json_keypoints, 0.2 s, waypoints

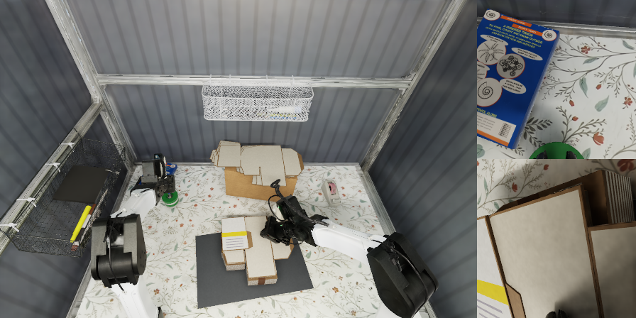R 329 -11 78, 25 58 -78, -11 -78 -61, 0. L 510 386 132, 72 10 -68, 13 -99 0, 11. Camera -84 62 902, 69 3 -72, 4 -100 0
{"right": {"points": [298.7, -79.7, 171.5, 330.0, -2.8, 84.3, 327.8, -18.5, 72.0]}, "left": {"points": [423.4, 374.6, 213.9, 512.3, 370.9, 131.9, 508.1, 401.5, 131.9]}}

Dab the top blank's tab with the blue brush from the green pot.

{"right": {"points": [297.5, -81.1, 166.9, 326.8, -6.0, 77.5, 324.3, -21.8, 65.6]}, "left": {"points": [426.6, 375.0, 201.1, 511.8, 376.3, 116.1, 509.2, 396.2, 116.1]}}
